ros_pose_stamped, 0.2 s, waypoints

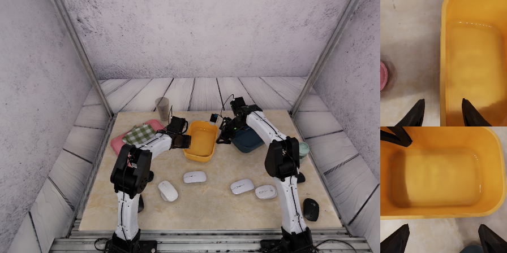R 501 -85 97, 16 51 -84, 96 -28 1, 86. L 479 100 61, 50 -28 -82, -24 -95 18, 46. Camera -131 65 885, 66 1 -75, 0 -100 -1
right_pose: {position: {x: 0.5006, y: -0.0849, z: 0.0973}, orientation: {x: -0.768, y: -0.576, z: -0.227, w: 0.164}}
right_gripper: {position: 0.0858}
left_pose: {position: {x: 0.4790, y: 0.0996, z: 0.0611}, orientation: {x: 0.949, y: -0.092, z: 0.276, w: 0.122}}
left_gripper: {position: 0.0461}

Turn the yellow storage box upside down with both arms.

left_pose: {position: {x: 0.4782, y: 0.0998, z: 0.0570}, orientation: {x: 0.947, y: -0.093, z: 0.281, w: 0.122}}
left_gripper: {position: 0.0012}
